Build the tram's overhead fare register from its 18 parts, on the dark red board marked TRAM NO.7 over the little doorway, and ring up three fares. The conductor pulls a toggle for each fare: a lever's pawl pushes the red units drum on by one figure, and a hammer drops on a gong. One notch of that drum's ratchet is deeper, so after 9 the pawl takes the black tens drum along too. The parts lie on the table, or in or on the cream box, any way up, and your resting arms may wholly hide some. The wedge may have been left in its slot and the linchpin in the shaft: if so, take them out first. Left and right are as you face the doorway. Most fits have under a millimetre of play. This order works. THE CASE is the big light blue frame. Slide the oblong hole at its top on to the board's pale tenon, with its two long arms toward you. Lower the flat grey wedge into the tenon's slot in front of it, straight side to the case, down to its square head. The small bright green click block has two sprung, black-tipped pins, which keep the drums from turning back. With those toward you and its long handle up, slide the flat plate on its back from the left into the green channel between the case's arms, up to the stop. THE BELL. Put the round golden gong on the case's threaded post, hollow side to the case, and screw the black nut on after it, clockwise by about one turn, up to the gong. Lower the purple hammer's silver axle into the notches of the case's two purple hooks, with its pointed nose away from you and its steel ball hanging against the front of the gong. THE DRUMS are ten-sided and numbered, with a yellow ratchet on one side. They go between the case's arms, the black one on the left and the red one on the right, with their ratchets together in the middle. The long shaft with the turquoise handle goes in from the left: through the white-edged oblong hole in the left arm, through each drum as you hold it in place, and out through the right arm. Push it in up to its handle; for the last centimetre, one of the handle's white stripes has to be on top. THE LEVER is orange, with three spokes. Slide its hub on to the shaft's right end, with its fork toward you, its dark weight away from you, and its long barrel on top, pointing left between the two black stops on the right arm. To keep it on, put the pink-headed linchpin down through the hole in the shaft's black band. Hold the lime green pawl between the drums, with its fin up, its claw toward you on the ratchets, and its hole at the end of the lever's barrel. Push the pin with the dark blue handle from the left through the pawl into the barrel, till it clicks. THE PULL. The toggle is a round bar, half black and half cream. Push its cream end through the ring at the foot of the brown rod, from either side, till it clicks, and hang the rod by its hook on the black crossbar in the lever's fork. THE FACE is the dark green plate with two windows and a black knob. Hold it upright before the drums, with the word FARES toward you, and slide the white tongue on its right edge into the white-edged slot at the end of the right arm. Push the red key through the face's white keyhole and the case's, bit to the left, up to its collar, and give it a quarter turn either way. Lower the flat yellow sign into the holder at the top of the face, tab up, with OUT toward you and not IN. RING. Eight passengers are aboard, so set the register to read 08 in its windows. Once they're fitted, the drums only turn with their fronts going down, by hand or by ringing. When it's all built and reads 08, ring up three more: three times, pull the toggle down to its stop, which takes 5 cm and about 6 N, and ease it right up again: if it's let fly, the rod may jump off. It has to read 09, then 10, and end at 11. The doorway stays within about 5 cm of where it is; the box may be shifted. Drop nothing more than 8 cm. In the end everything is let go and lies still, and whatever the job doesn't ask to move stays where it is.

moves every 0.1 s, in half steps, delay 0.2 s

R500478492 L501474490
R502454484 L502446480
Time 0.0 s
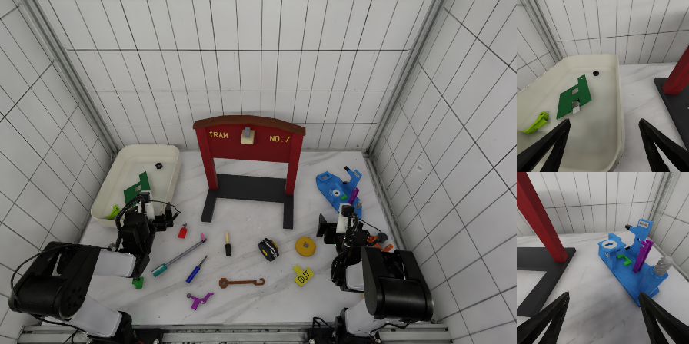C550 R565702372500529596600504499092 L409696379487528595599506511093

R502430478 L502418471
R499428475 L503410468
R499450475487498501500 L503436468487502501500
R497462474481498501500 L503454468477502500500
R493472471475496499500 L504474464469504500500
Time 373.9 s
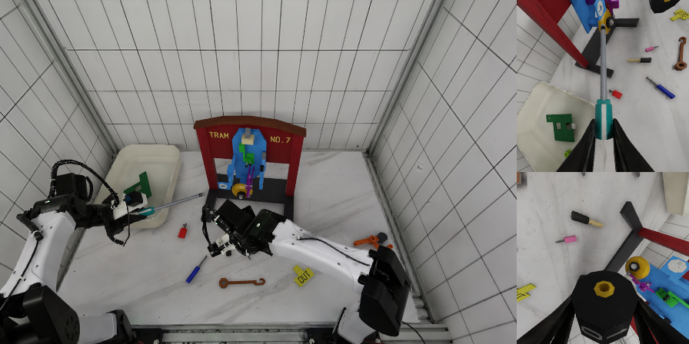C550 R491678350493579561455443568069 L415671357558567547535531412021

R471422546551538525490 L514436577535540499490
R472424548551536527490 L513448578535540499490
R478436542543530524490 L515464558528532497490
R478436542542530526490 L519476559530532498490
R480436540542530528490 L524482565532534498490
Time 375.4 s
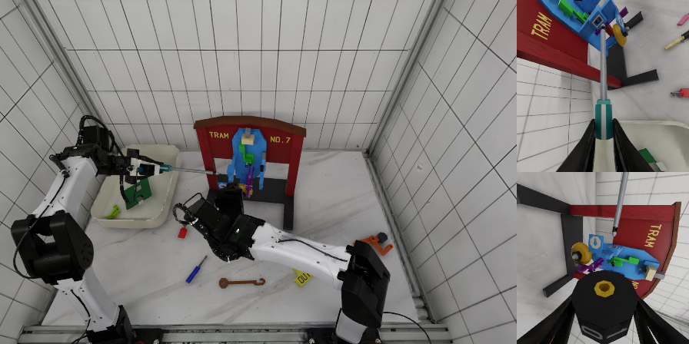C550 R483658364506538592494408539069 L422663392572555542492568427021

R506492537514512508490 L520512516500502492490
R504494532513510506490 L513506512500502492490
R503494528511508505490 L508504508500502492490
R502494530509508505490 L504504507498502493490
R502496530509508505490 L505504505498502493490
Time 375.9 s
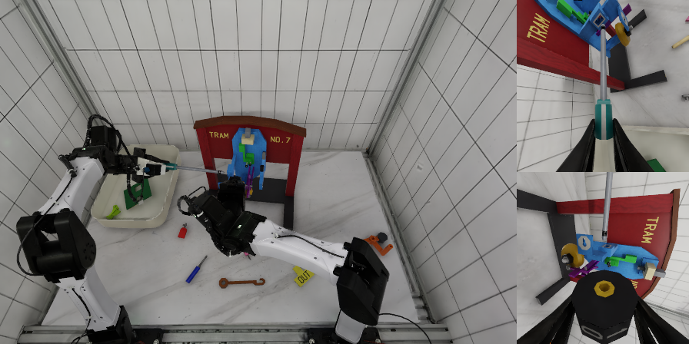C550 R484657369508534594500406534069 L426664395573553543491570430021

R502500530507506504490 L505504505498502493490
R500496523507506506490 L505504505498502493490
R498496516507506506490 L505502504498502493490
R497496512507504506490 L504498501
R495496511507504506490 L502494501
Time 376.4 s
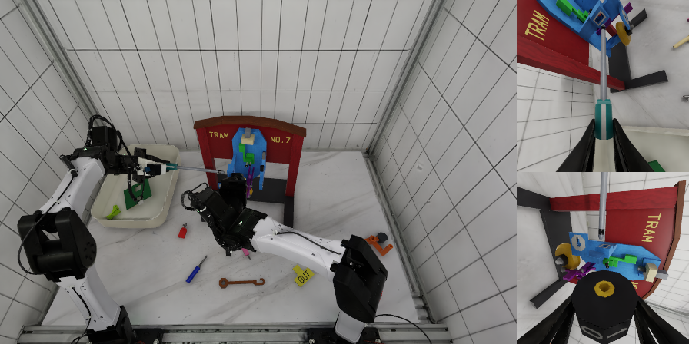C550 R485658372510532594500405533069 L426665396574552543492570429021

R495494511507504506490 L502492501
R497494512507504506490 L500494500
R497496510505504505490 L499496502
R500494506505504504490 L498496501
R503494505
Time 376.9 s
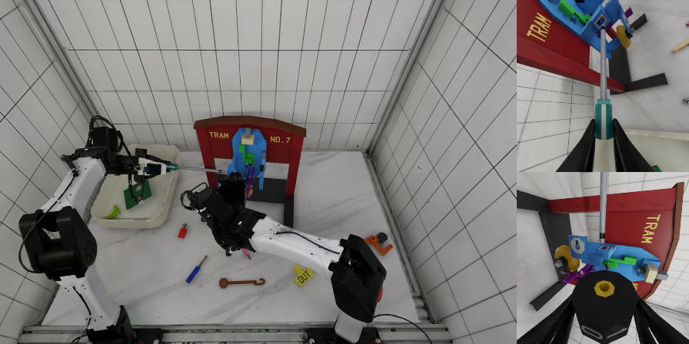C550 R484658373509532594501405532069 L426665396575551542493569428021

R503494503
R504496501
R504500499
hold
hold
